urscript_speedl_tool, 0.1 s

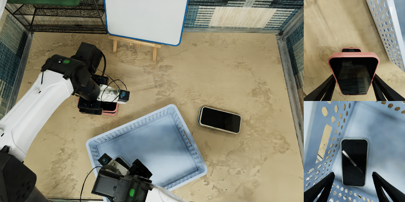R -86 703 -34, -23 97 11, 67 7 74, 90. L -177 651 225, 11 99 2, -12 4 -99, 74. Camera 756, -1 95 32, 100 1 0

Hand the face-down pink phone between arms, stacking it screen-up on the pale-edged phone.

speedl(in_tool([0.000, 0.000, 0.000, 0.03, 0.01, -0.02]), a=5) # right
rq_move(13) # right
speedl(in_tool([-0.035, -0.027, 0.084, -0.01, -0.27, 0.01]), a=5) # left
rq_move(83) # left
